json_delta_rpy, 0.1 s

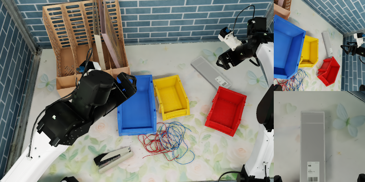R 508 -321 160, 45 23 -86, 55 -84 6, 88. L 248 110 368, 71 -43 -56, 14 -69 71, 88. Camera -138 77 979, 52 -1 -85, -4 -100 -1

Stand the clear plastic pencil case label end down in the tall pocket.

{"right": {"position": {"x": 0.1, "y": 0.0, "z": 1.1}}, "left": {"grip": 1.00}}
